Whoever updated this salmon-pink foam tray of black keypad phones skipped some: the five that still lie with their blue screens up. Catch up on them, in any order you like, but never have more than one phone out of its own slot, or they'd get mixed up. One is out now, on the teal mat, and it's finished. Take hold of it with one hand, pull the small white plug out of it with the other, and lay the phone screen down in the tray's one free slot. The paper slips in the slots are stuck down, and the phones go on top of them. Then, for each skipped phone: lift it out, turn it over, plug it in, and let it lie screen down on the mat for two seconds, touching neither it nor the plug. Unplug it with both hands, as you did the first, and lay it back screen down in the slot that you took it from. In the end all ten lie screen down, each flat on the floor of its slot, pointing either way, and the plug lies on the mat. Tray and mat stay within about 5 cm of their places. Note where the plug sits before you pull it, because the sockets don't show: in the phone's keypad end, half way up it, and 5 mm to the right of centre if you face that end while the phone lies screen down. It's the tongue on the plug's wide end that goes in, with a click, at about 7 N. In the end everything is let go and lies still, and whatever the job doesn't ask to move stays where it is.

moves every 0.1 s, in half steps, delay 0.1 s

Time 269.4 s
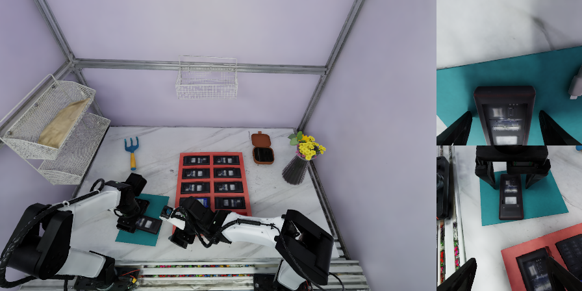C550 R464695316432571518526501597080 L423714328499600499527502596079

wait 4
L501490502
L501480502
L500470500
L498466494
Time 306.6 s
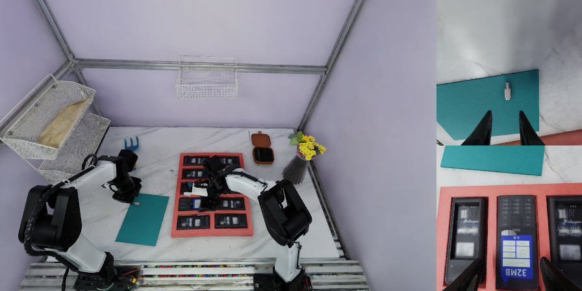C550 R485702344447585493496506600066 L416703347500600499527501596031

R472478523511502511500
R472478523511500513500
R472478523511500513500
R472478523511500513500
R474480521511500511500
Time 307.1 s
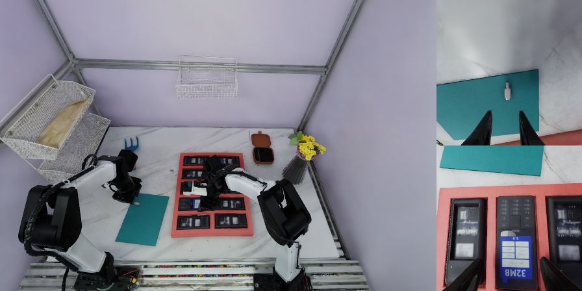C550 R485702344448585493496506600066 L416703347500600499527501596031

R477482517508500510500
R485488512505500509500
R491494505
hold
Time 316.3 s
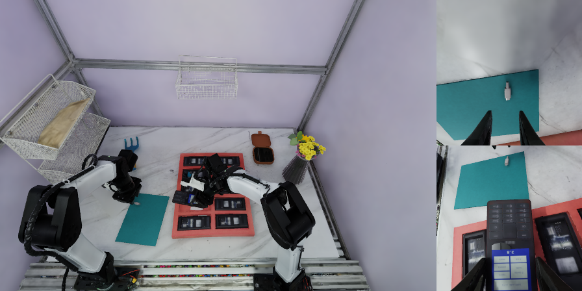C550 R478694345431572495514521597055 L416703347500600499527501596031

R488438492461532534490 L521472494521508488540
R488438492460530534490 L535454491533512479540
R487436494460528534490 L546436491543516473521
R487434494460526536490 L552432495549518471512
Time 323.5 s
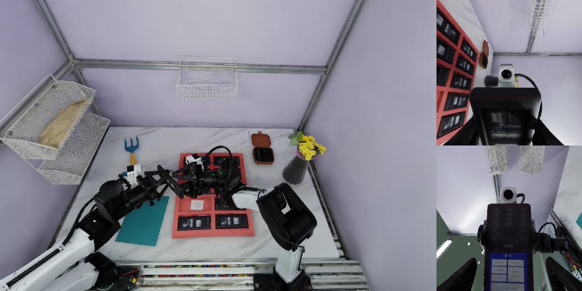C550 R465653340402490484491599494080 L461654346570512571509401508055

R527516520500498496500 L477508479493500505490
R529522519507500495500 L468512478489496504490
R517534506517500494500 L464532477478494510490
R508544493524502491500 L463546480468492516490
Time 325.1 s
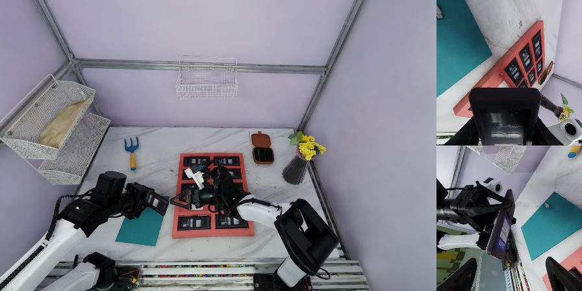C550 R466672331403525497519582554080 L441677336540576551534436569055

R500570472545496462500 L439570469450478532490
R503568473545494462500 L439566468449478530490
R503566475545492462500 L439562468449476530490
R503562475545490462500 L440564465448476532490
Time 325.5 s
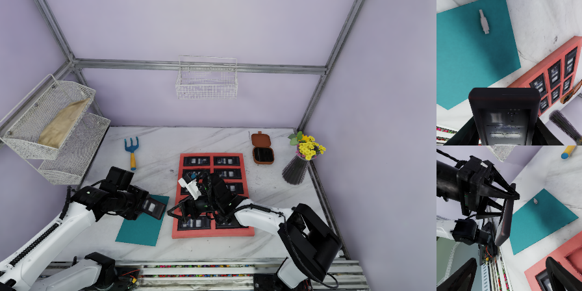C550 R464679327408540502530564571080 L435687335525591534536459584055

R502558476545488462500 L441564462448478532490
R502554478545488462500 L440562461450478532490
R501548480546486463500 L443562462456478530490
R498542484546484463500 L449564461461480527490
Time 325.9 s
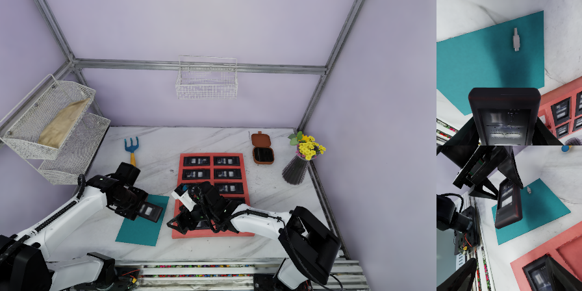C550 R464687322417555507534541584080 L429696333511598515534482592055

R497536486543484467500 L459562466470484522490
R498532488537484469500 L466560468478486517490
R499534492531488473500 L472556470483488513490
R502534493525490476500 L475552469487490511490
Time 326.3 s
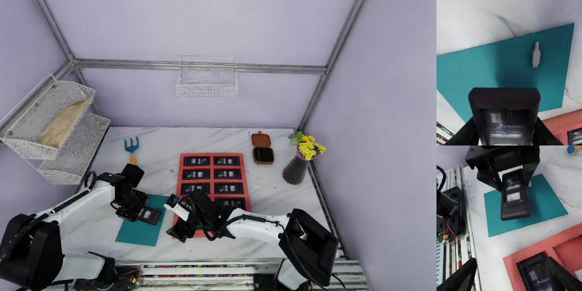C550 R463690319424564513532518593080 L426703332504600505531494595055

R500532494521490477500 L477546472489490511490
R498532494516490479500 L479540474489490511490
R498530494513492482500 L479538472488492509490
R498532494509494484500 L479532472488492509490
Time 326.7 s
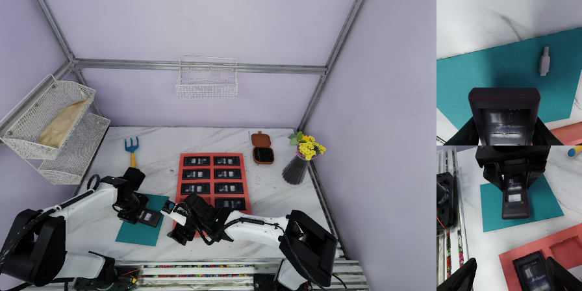C550 R463692318429568518529505596080 L426708332504600505530495595055

R500530494506494487500 L479532467486492509490
R498528494502496489500 L479534467486492509490
R498524494499496492500 L478536465486492509490
R498524494497496493500 L478530465486492509490
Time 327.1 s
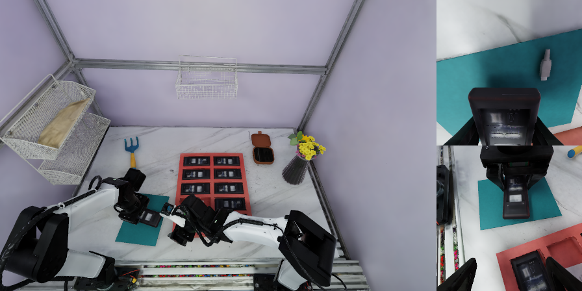C550 R464692318431569520528500596080 L426710333504600505530494595055

R495524493497496493500 L478522465486492509490
R497520493498498494500 L479518467486492509490
R498510494 L478518465486492509490
L478518465485492510490
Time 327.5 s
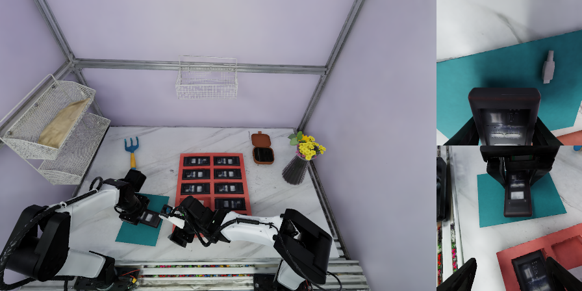C550 R463695317433572519527500596080 L426711332504600505530494595055

L481516467486494509490
L486510475489494506490
L491504482493496505490
L494500489
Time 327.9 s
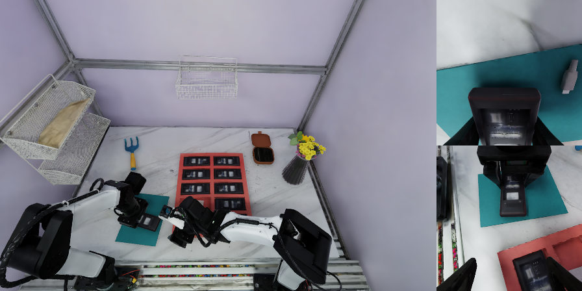C550 R463695317433572518527500596080 L423714329500600500527500596055

L498500494
hold
hold
hold
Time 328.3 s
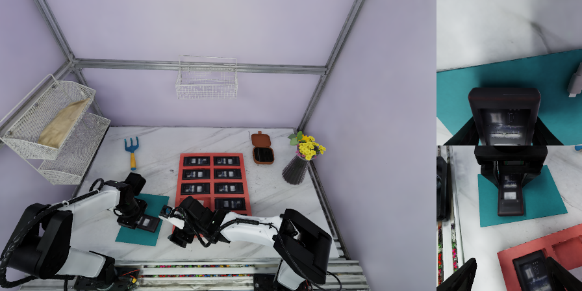C550 R463695317433572519527500596080 L423714328499600499526501596055

hold
L501498502499502498526
L501498502499502498526
L501498502501502497519
L503498503
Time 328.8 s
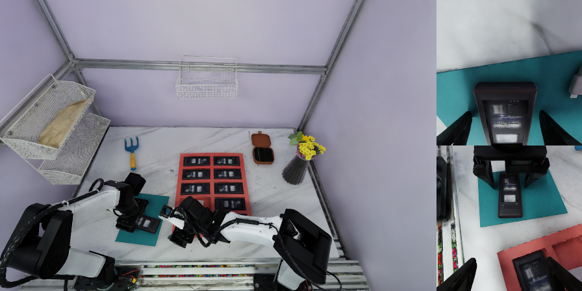C550 R463695317433572519527500596080 L423714328499600499526502597079

L503498503
L503498503
L503498503
L503498503
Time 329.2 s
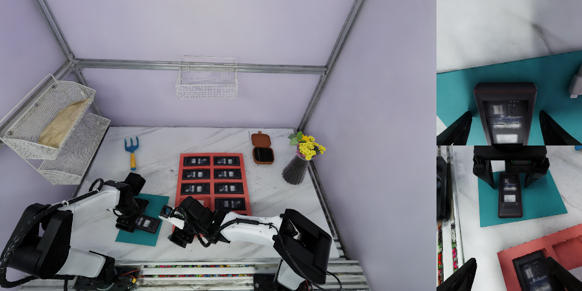C550 R463695317433572519527500596080 L422714328499600499527502596079

L503490503
L503480503
L501470504
L501460504
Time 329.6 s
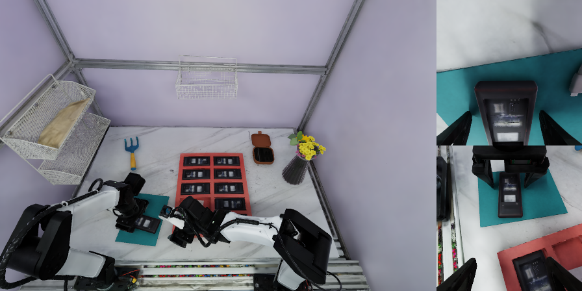C550 R463695317433572519527500596080 L423713328500600498527502596079

R473510508 L499458513
R445520514 L496460519
R424526520 L489470534
R421526517 L485478544
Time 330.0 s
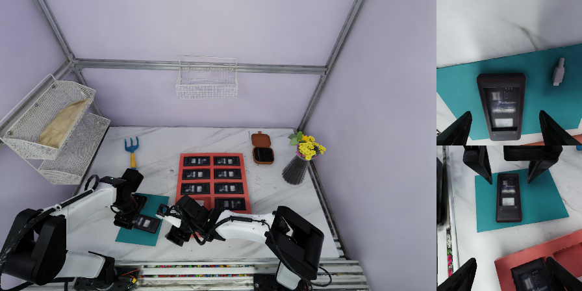C550 R459698319433572519527500596080 L422707330500600500527500596079

R445512508 L488490537
R455506506 L488498537496502501460
R463504505 L489500538496502501460
R462506506 L485498546498502501471
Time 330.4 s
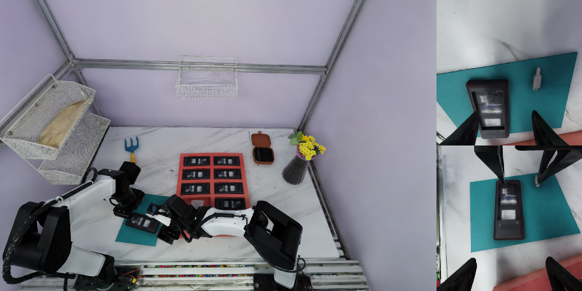C550 R450701322433572519527500596080 L420706336500600500526500597051

R468508501 L488498541498502501491
R476508498 L490500531500502500495
R478506498 L493500526
R480506499 L495500526
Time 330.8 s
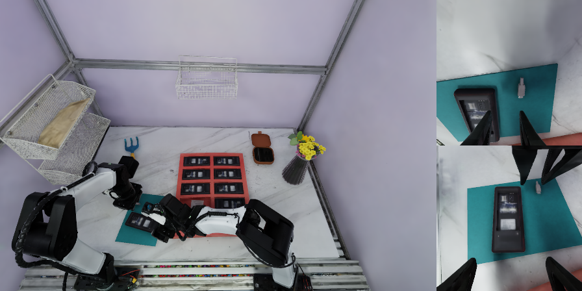C550 R446702323433572519527500596080 L418706341500600499526501597032

R480506499 L495500527
R481508496 L497500527
R481508496 L496500523
R485508495 L496500523
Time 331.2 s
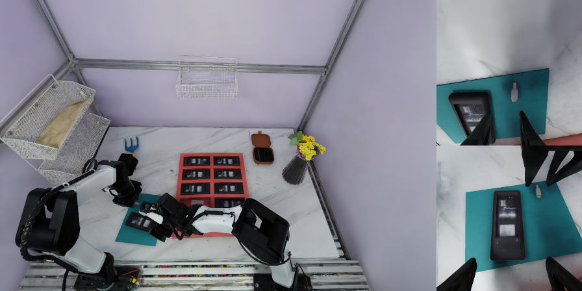C550 R443702324433572519527499596080 L417706344500600500526500596032

R489506493 L498500518
R493504494 L500502511
R495504493 L500502506
R495504493 L500502506
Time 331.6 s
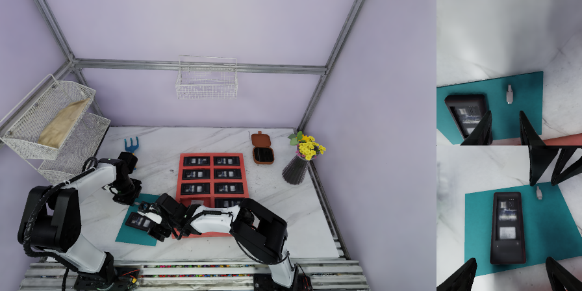C550 R442703324433572519527500596080 L416706346500600500527500596032

R495504493 L500502506
R495504493 L500502506
R496502495 L500500506
L500500504
hold
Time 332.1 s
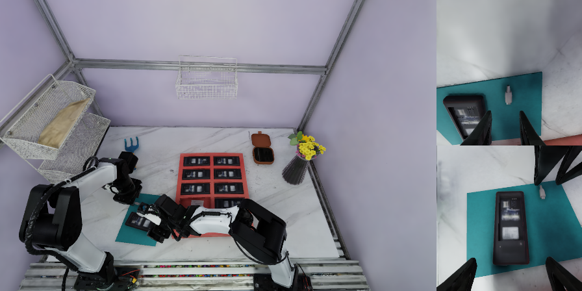C550 R442703323433572518527500596080 L416706347500600499527501596032

hold
hold
R493508503 L501508502496502491500
R485518506 L501514502493502481500
R481526507 L501522504492502473500
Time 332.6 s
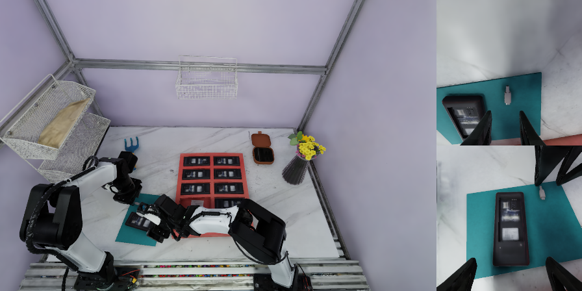C550 R441704323433572519527500596080 L416706347502600498526501596032

R484528504 L505522502493502471500
R488518502 L510516503496504474500
R490510502 L513512506499504479500
R488508502 L512512508502504482500
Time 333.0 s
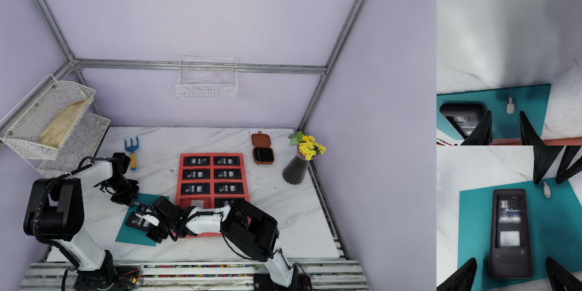C550 R439708324434572518527500596080 L415710346514599493526504597032

R491512504 L510514509501504485500
R494510500 L505512509502502489500
R497512499 L505514509503502492500
R497512499 L505514509504502494500
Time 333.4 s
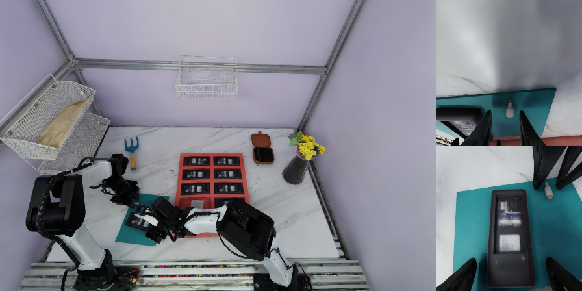C550 R438710324433572519527500596080 L416712346520598491527504596032

R498510501 L505512507505502496500
R500510500 L503512503
R502506499 L503508501
L504508499
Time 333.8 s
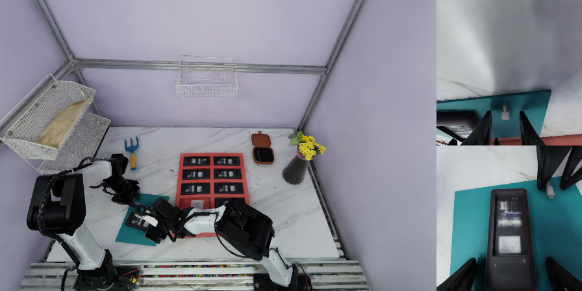C550 R437711325433572519527500596080 L416713348521597492528501596032

L503508497
R504504499 L503508497
R504504499 L502508495
R504504499 L502506495
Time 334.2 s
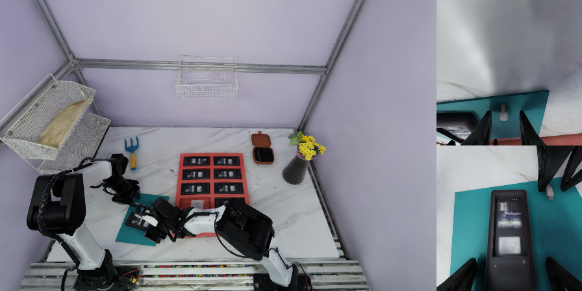C550 R437711325432571519527500596080 L416713348522597493528501596032

R504504499 L501504497
R503504497
R503504497
R503504497
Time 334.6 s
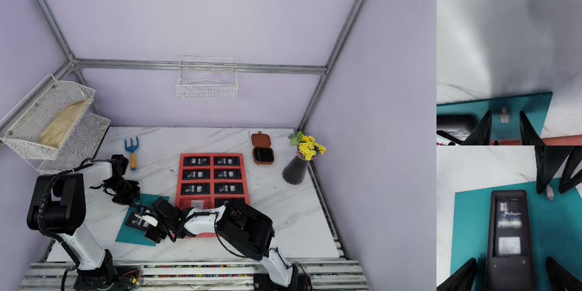C550 R437711325432571519527500596080 L416714348522597493528501596032

R504504499
R504504499
R503504497
R503504497
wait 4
R500500500498500501460 L501500497498500501468
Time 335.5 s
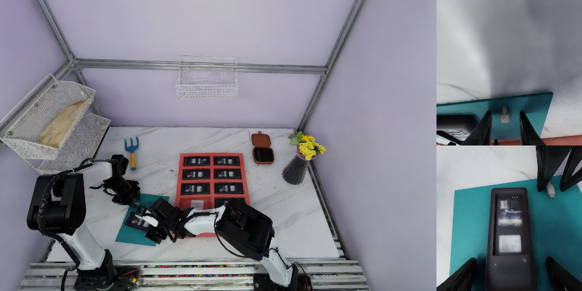C550 R437712324433572519527500596080 L416714348522597493528501596032

R500500500498500501460 L501500497498500501468
R500500500498500501479 L499500498498500501488
R500500500498500501487 L500498500500500500492
R500500500498500501487 L500498500500500500492
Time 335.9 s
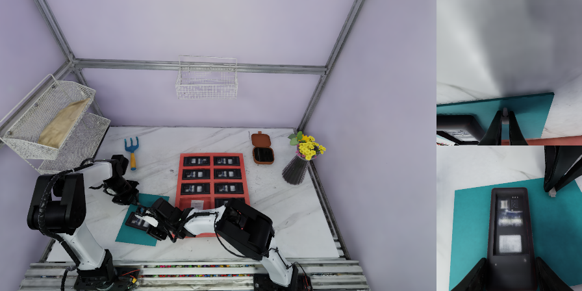C550 R437712324433572519527500596055 L416714347522597492528501596009

R500500500498500501487 L500498500500500500492
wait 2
L500494500
L500490500
L492488497
L485486493
L472486487502498499492
L461486481
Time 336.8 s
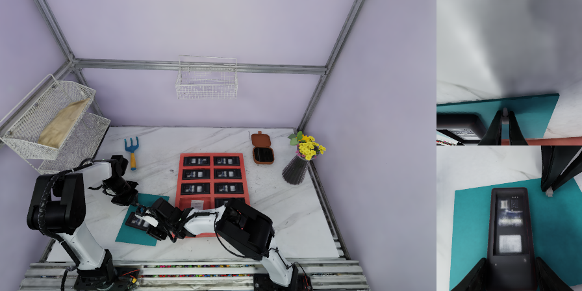C550 R437712324433572519527500596055 L415714346522597491527503596009

L457488471
L458488467504500500492
L467488463
L473490463
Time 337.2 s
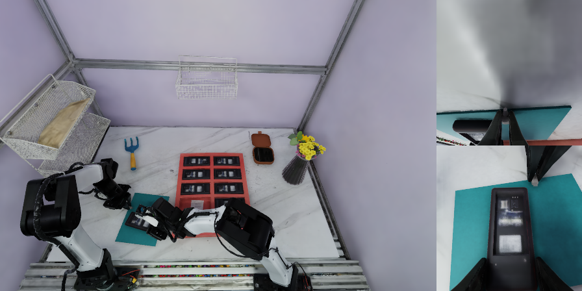C550 R437712324433572518527501596055 L409714342524597491525503597009

L484490474505504502492
L489492476505504502492
L490492480
L492494478
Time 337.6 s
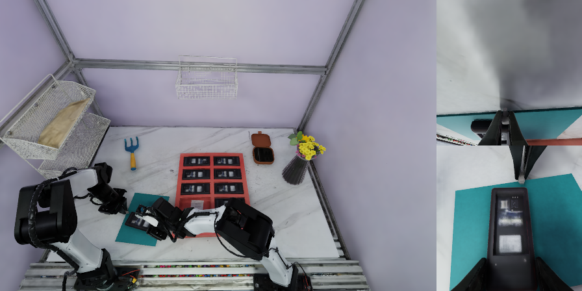C550 R437712324433572518527501596055 L407714337524597491525503597009

L491492486505500502492
L491492488505500502492
L491494488505500502492
L492494484506500504492
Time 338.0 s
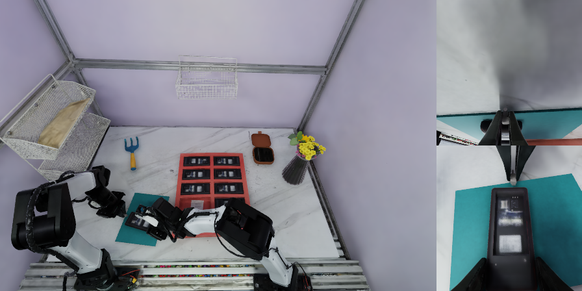C550 R437712324433572518527501596055 L406714334525596490525503597009

L492494486506502504492
L492492495506502504492
L492492501506500504492
L491494504506500504492
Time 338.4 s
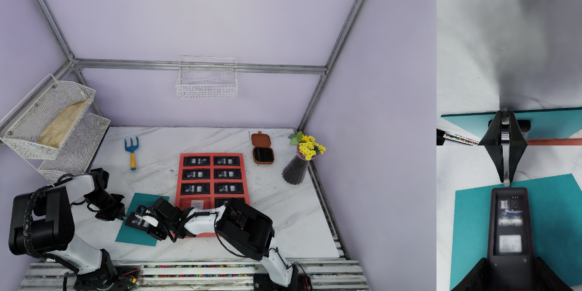C550 R437712324433572518527501596055 L406714331525596490526503597009

L493494503506500504492
L493494503506500504492
L493494503506500504492
L491494504506500504492
L493496503
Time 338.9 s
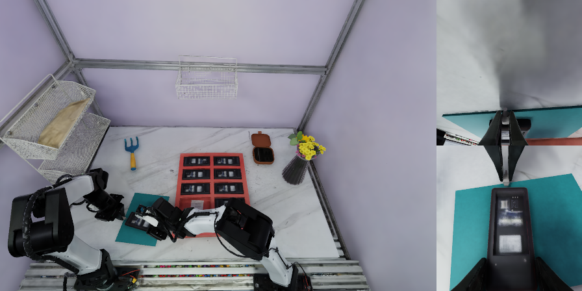C550 R437712324433572518527501596055 L406713331524597492525502597009

L497500503
hold
hold
hold
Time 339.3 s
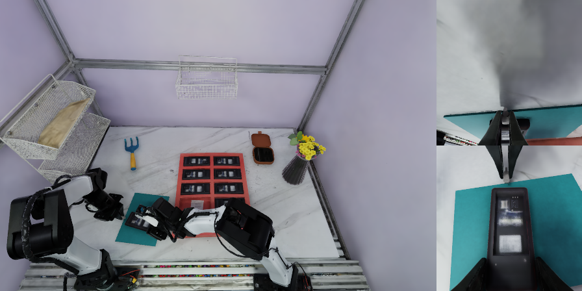C550 R437712324433572518527501596055 L405713331523597493525501597009

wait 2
L506500498
L509500495
L511500494
L513498495
